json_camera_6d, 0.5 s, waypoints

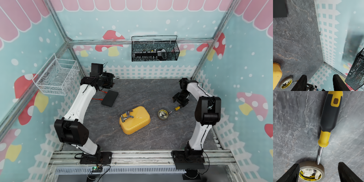R 340 108 933, -7 64 77, 63 62 -46, 60. L -165 -77 801, 34 -13 93, 13 -97 -19, 42. Camera 880, 0 -62 -78
{"right": {"position": [0.340, 0.108, 0.933], "rotation": [0.770, -0.458, 0.444, 0.634, 0.621, -0.460], "gripper": 0.060}, "left": {"position": [-0.165, -0.077, 0.801], "rotation": [-0.930, -0.188, 0.314, 0.135, -0.973, -0.185], "gripper": 0.042}}

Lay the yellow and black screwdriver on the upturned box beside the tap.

{"right": {"position": [0.366, 0.105, 0.936], "rotation": [0.865, -0.382, 0.326, 0.502, 0.670, -0.546], "gripper": 0.055}, "left": {"position": [-0.164, -0.078, 0.801], "rotation": [-0.931, -0.189, 0.314, 0.136, -0.974, -0.183], "gripper": 0.043}}
